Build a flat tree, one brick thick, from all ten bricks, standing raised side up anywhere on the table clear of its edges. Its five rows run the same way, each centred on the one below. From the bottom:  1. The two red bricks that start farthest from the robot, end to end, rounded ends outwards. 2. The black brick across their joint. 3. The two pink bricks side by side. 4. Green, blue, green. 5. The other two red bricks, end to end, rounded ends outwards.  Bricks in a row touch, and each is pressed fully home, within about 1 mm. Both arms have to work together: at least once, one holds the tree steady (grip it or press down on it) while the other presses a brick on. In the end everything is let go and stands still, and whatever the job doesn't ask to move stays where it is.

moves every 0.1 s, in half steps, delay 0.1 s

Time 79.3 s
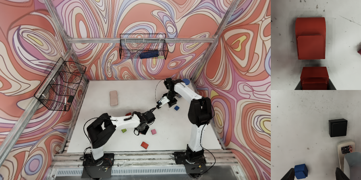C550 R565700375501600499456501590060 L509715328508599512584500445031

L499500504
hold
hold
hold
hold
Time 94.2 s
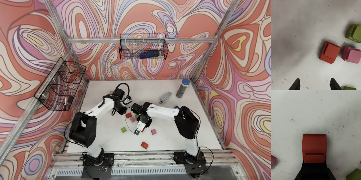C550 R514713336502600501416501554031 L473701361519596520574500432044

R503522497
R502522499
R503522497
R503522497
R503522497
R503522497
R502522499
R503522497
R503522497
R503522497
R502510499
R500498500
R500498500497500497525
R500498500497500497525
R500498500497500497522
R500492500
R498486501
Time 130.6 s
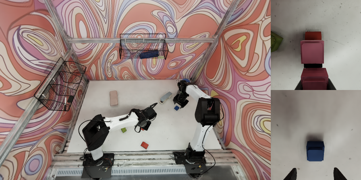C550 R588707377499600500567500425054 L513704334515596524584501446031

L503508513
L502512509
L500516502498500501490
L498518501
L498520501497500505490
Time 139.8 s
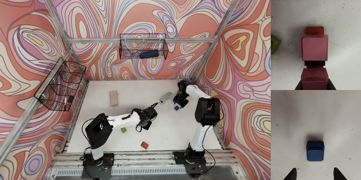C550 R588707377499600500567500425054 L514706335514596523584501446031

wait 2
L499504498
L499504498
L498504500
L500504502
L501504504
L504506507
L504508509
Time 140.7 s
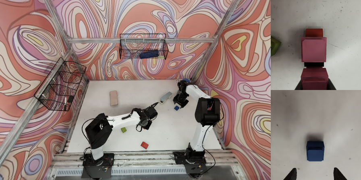C550 R588707377499600500567500425054 L515705336514596524584501446031

L502510509500500500490
L502512511
L502510511
L502512511
L504510511
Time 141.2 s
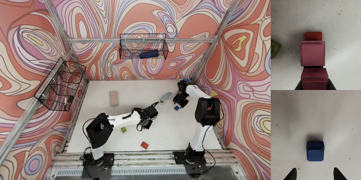C550 R588707377499600500567500425054 L516705337515596524584501446031

L504508509
L502510509
L501512506
L499516506498500501490
L497520503
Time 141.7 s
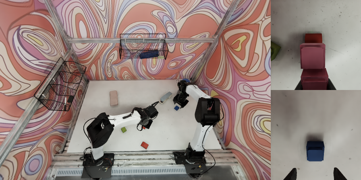C550 R588707377499600500567500425054 L517705338515596525584501446031

L497520503
L499516504
L497514503
L498514501
L498514501
L498514501
L498512501
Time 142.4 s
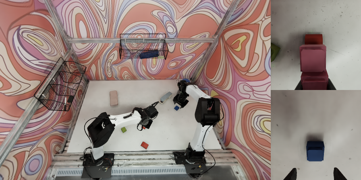C550 R588707377499600500567500425054 L517707338514596524584501446031

L496510499
L499506498
L497506495
L497506495
L497506495
L497506495
L497504495
L497504495
L497504495
L497504495
L497504495
R501512502 L497508495
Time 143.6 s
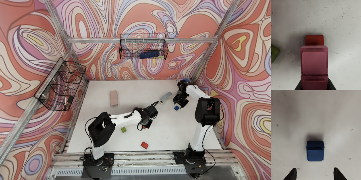C550 R588707377499600500567500425054 L517707339515596524584501446031

R501524502 L497514497
R503544503 L497516495497500503490
R504562501 L495518495495500505490
R503560503 L495518495495500505490
R503548507 L495518495497500505490
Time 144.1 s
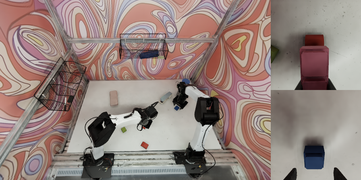C550 R588712376499600499566499425054 L517708339515596524584501446031

R502530511504502501500 L495518497497500505490
R502520511 L495518497497500505490
R501514506 L495518495497500505490
R501512502 L495518497497500505490
R500510500 L495518497497500505490
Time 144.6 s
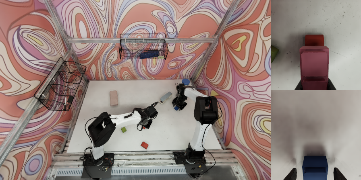C550 R588717377499600500566500425054 L517708339515596524584501446031

R500510498 L495518495497500505490
R500510498 L495518495497500505490
R500508498 L495518495497500505490
R500506498 L495516495497500505490
L495516495497500505490
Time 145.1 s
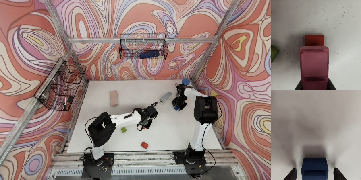C550 R588718377499600500566500425054 L517708339515596524584501446031

L495518495497500505490
L495518495497500505490
L495518495497500505490
L495518495495500505490
L495518495495500505490
R500498500500500500460 L497510497497500505490
R500498500500500500460 L496502499497500505490
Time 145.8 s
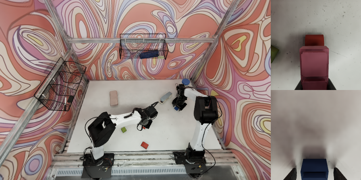C550 R588718377499600500566500425045 L517708339515596524584501446031

R500478502502500500463 L496502499497500505526
R499456504504500499470 L498502500497500505526
R492424500506498499470 L500478500500500502523
R484392500508498500470 L504442507
R446388485510492500490 L510400511513498487500
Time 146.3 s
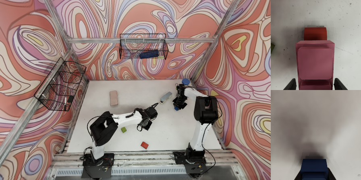C550 R588717376499600498566499425031 L515712337511597520584502446055

R409400466510488500490 L514366511523498479500
R372428441504484501490 L507380504552498461516
R357450427500484500490 L502406499581498445516
R362462422498486500490 L498446491602496434517
R366462423500490500490 L515454508615494420509
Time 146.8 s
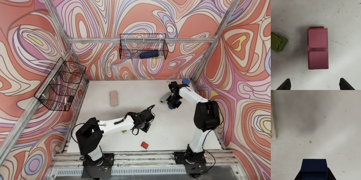C550 R568702369498600502574503433031 L510703332522590537582503443073

R369458426502490500490 L531448524612492417505
R371456429502492500490 L539434526608490414500
R373464429500492498490 L527430506590490424500
R373470435499492498490 L510440484571490434500
R383472446500494498490 L508436492552490444500
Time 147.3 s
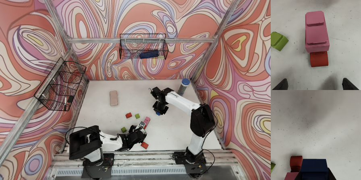C550 R539698354498600500582502442031 L507713327542559569581510442079

R396480451499496496490 L520422513536488451500
R424492457497498495490 L538410531525488455500
R440496465 L534422531519490463500
R468508478 L525440524513490472500
R483514486 L520450519511492480500
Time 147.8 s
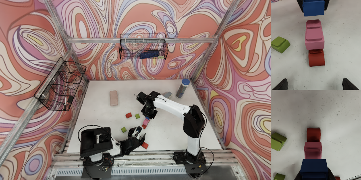C550 R520697345499600499585501447031 L507711326550542576582507443079

R491512494 L519452517508492481500
R493512494 L519454517508492481500
R495508495 L519454517508492481500
R495504495 L519454515508494481500
R495502495 L516460512508494485500
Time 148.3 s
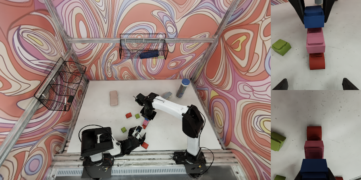C550 R519699344499600499584500445031 L508709327550539578583505444079

R495502495 L510470509505496489500
R495502495 L505480505504498493500
R497502495 L503488503
L502494500
hold
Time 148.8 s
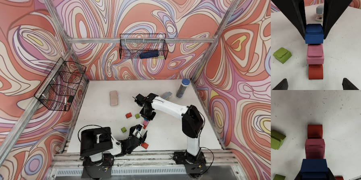C550 R518699343499600499584500446031 L510705328550534580584502446079

hold
hold
hold
L500504498
hold
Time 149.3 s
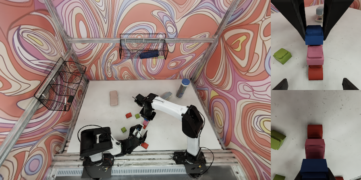C550 R518699343499600499584500446031 L510704328550533580584502446079

hold
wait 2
R499502498502498500490
R497502495503498503490
R494502492
R491498494504500507490
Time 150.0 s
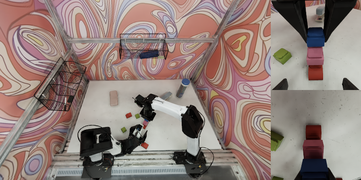C550 R519700343501600499584499446031 L510704328550533580584502446079

R490494500506500508490
R493492503505500505490
R493490503503500505490
R495492503
R495494503
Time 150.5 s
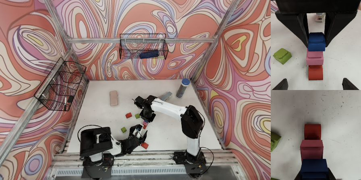C550 R518702342501600500585499447031 L510705328550533580584502446079

R495498503501500502490
R495500503
R496504501500500500490
R496504501
R496504501
R496504501
R496504501
R496504501
R498504501
R498504501
R498504501
R498504501
R498502501
R498502501
R498502501
R498504501
R496498507
R493492513501500502490
R495492511
R498492508
R501498506
R501502504
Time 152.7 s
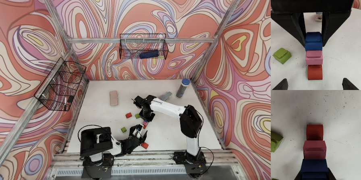C550 R517703342501600499584499447031 L510705328550533580584502446079

R501502504
R503502503
R503502503
R503502503
R503502503
R503502503
R503502503
R503502503
R503502503
R503502503
R503502503
R503502503
R503502503
R502510500500500500490
R502516499498500500490
R502524499
R502532499497500497490
R502532499
R502526499
R502524499
R502524499
R502524499
R502524499
R502524499
R502524499
R502524499
R502524499
R502524499
R502524499
R502524499
R502512499
R500498500
R500498500497500497538
R500498500496500499538
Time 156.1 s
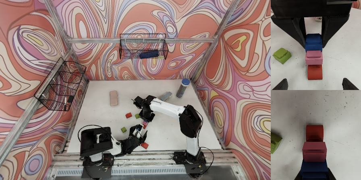C550 R517704343501600499584498447033 L510705328550533580584502446079

R500498498498500500532
R503486497
R503478497
R503478497
R503478497
R503462497
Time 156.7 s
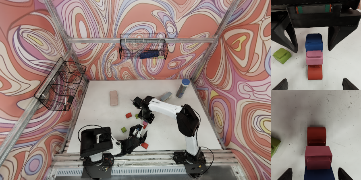C550 R517706343503600498584497447067 L510705328550533580584502446079

R502444499
R497424503503496505500
R494410507503490505500
R479424520501460502495 L506504512
R468442532500430500495 L513508524500498500500
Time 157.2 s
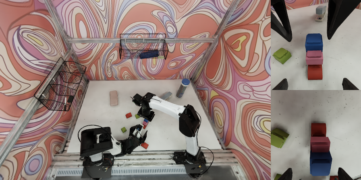C550 R515696344501600500586499449067 L510705328550534580584502446079

R455478543499402498500 L523514540
R452516546497386493500 L539506552501498496500
R459550544496386491500 L540496546502498492500
R462564540497392493500 L536490537504500491500
R468572533495410495500 L528488523504502493500
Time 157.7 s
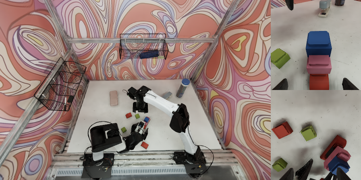C550 R504693353498600502600502502063 L512710335547537580586504449079

R468574530495424497500 L519490517503502495500
R476564525496446499500 L516486512503502495500
R483552519498464501500 L514484509504502493500
R489534514501480504500 L512486509503500495500
R491526512501490504500 L510486509503500495500
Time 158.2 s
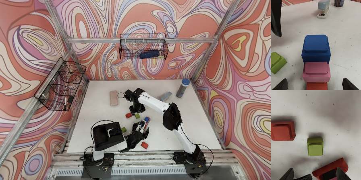C550 R500704356502600499592499539063 L514711337548536580585503448079

R496524509 L510486509503500495500
R496516509 L508488508
R498516508 L505492505
R498516508 L503496503
R499516506
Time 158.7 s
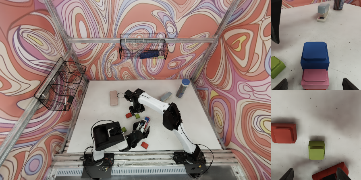C550 R500705357501600500591500542063 L515709338548534581585502448079

R501516504
R501514502
R500512500
R500508498
hold
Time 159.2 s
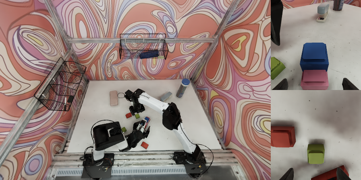C550 R500707358500600499591500542063 L516709338549534581585502448079

hold
hold
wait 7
R500508498 L498500500500500500460
R503520497 L498500500500500500460
R502536499 L498500500500500500460
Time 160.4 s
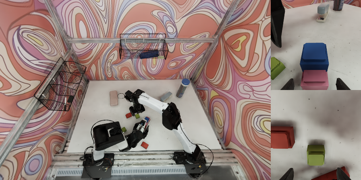C550 R500709357501600498591500542063 L516709338549534581585502448051

R497542503 L498500500500500500460
R492530508507500506500 L499500498500500500469
R489520512507500506500 L500500500500500500471
R487506513506500508500 L498500500500500500471
R489500512507500506500 L499500498500500500471
